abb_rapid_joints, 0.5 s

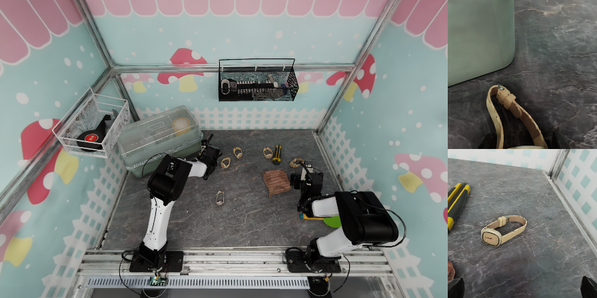R joints 0 90 17 50 17 -6, 365 -351 86, 88 -28 -38, -21 -95 21, 90. L joints -27 127 73 9 -29 -25, 507 148 21, 76 17 -63, 21 -98 -1, 43. Camera -122 47 861, 64 0 -77, 0 -100 0
T_ROB_R: MoveAbsJ [0.1,89.8,17.2,50.0,16.7,-6.0], vmax, fine, tool0;
T_ROB_R: g_MoveTo 90.4;
T_ROB_L: MoveAbsJ [-26.5,126.6,72.8,8.6,-28.6,-25.4], vmax, fine, tool0;
T_ROB_L: g_MoveTo 43.2;

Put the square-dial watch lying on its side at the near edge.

T_ROB_L: MoveAbsJ [-26.5,126.6,72.6,8.7,-28.6,-25.4], vmax, fine, tool0;
T_ROB_L: g_MoveTo 27.1;
